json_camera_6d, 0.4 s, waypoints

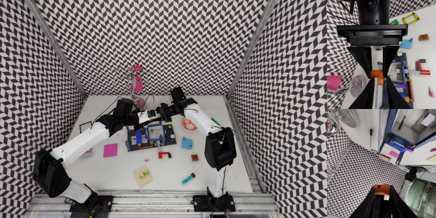R -55 45 821, -86 31 40, 24 95 -22, 30. L -75 54 801, 66 1 75, 23 95 -22, 24. Camera 880, -1 -63 -77
{"right": {"position": [-0.055, 0.045, 0.821], "rotation": [0.450, 0.086, 0.889, 0.245, 0.945, -0.215], "gripper": 0.030}, "left": {"position": [-0.075, 0.054, 0.801], "rotation": [0.713, -0.320, -0.625, 0.232, 0.947, -0.221], "gripper": 0.024}}

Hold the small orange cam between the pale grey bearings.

{"right": {"position": [-0.055, 0.045, 0.821], "rotation": [0.449, 0.085, 0.890, 0.245, 0.946, -0.214], "gripper": 0.020}, "left": {"position": [-0.075, 0.053, 0.800], "rotation": [0.712, -0.316, -0.627, 0.226, 0.949, -0.222], "gripper": 0.019}}
